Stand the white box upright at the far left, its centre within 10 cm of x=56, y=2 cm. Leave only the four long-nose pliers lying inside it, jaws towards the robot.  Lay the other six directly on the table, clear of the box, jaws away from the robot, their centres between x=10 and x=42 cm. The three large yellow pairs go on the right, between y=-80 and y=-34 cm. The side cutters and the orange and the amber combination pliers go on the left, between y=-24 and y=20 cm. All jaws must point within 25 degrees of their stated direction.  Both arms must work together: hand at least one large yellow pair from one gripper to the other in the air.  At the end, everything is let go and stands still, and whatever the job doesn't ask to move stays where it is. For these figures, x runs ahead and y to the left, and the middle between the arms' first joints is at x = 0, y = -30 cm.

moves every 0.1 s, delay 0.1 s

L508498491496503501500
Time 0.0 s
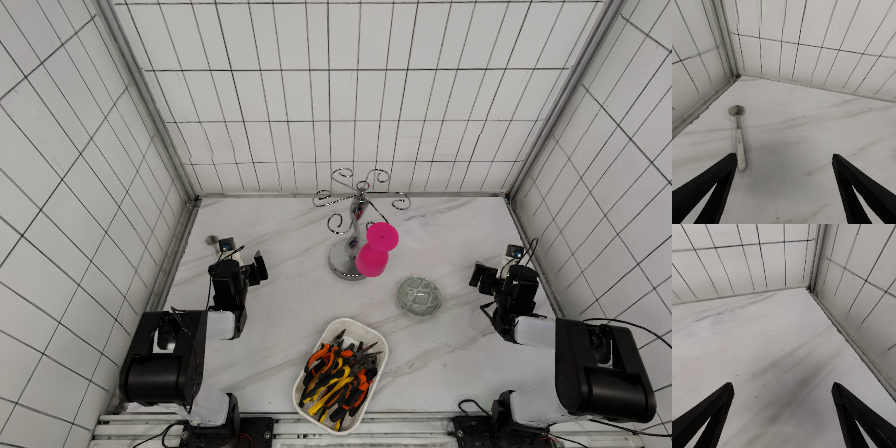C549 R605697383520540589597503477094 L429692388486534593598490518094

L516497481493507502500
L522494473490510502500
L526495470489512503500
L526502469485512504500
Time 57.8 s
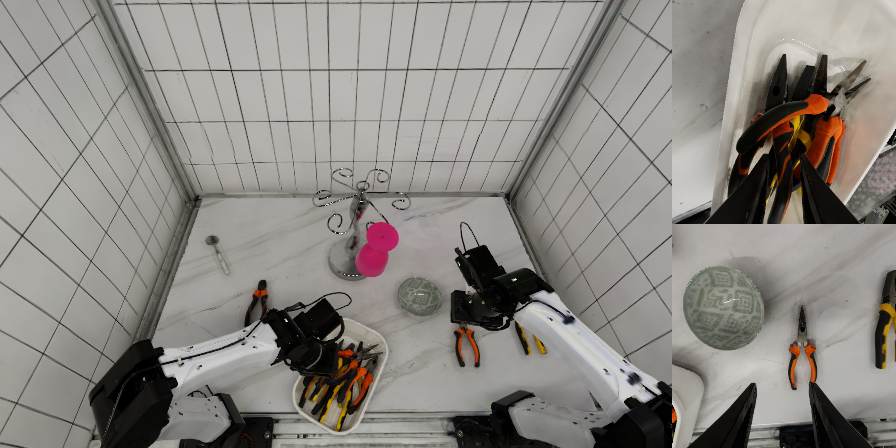C549 R572688343502596528599502488050 L492705316534594500592466483029

R503500498498500497500
R502501499
hold
hold
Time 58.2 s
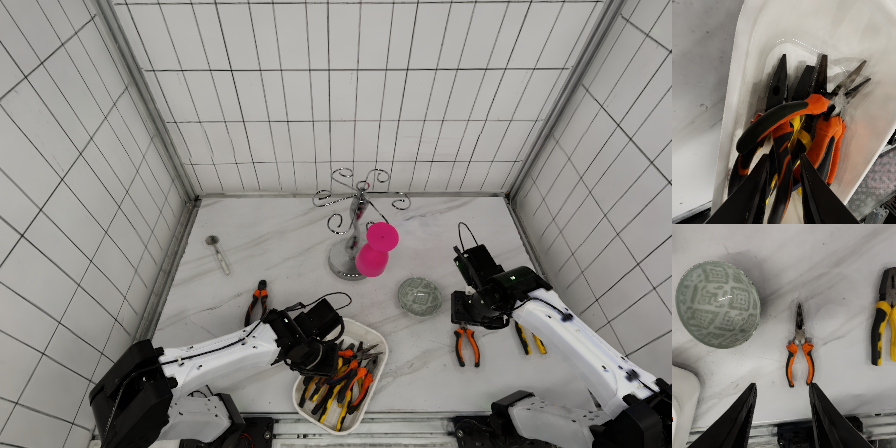C549 R572688342504596527599499488050 L492705316534594500592466483029

hold
hold
hold
L500500500500500501471
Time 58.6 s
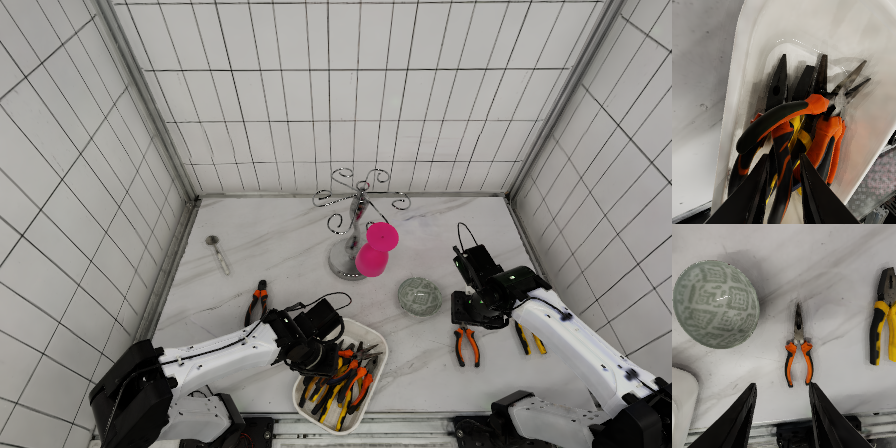C549 R572688342505596526599498488050 L492705316534594500592466483029

L500500500500500501471
L500500500500501500484
L500500501501501500485
L500500501501501500485
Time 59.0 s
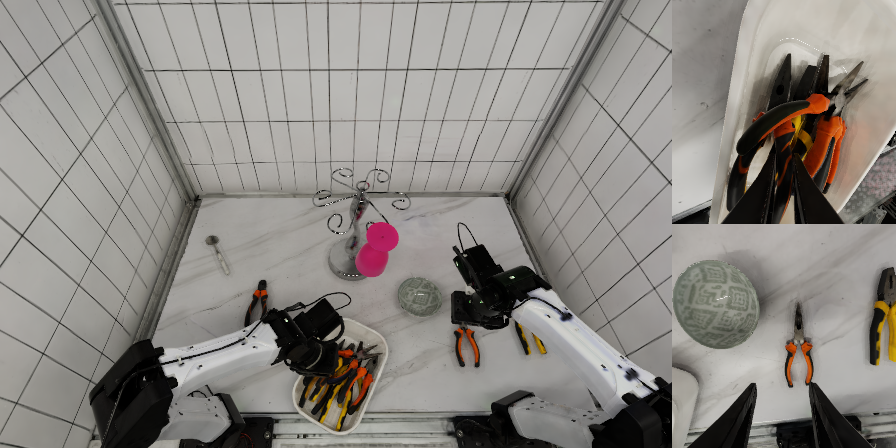C549 R572688342505596526599498488050 L492706316534594500593466484016

L497497493502503504490
L493493486503505508490
L490489479504506512490
L487486474503506513490
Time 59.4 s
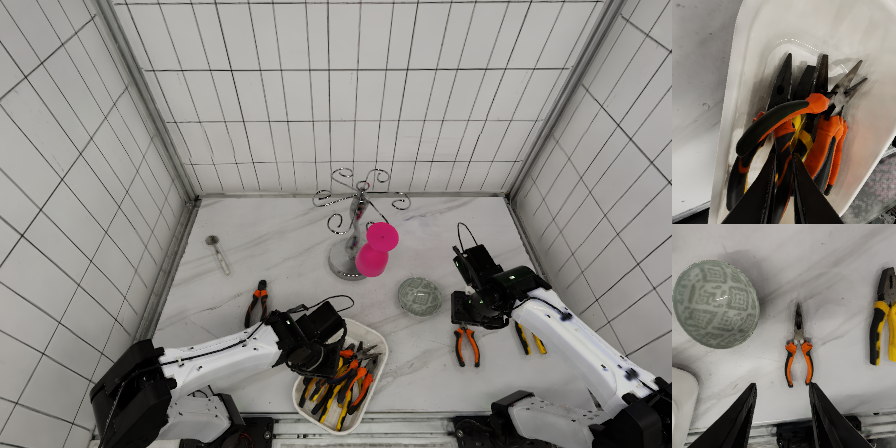C549 R572688342505596526599498488050 L492705316531595503594470481016

L484484470501505514490
L482484470501503514490
L481484470501502515490
L480484471501502515490
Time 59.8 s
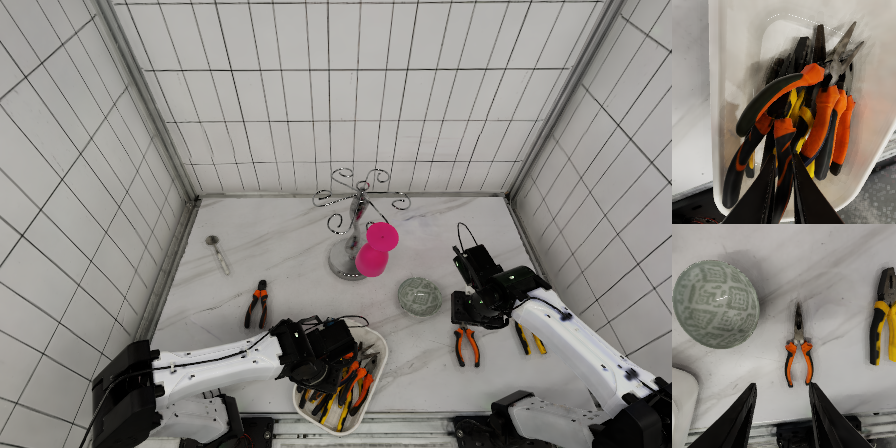C549 R572688342505596526599498488050 L490702308519598506594484471016

L482482479506502515490
L485481489512502515490
L488481497517502516490
L490480505522501515490
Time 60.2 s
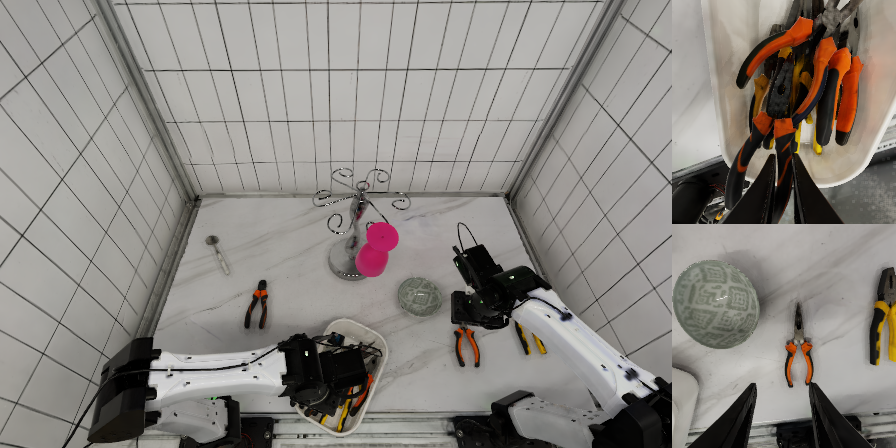C549 R572688342505596526599498488050 L488698300505599510593499462016

L490478510525501515490
L490476512526501514490
L490475513527501514490
L489474513528502514490
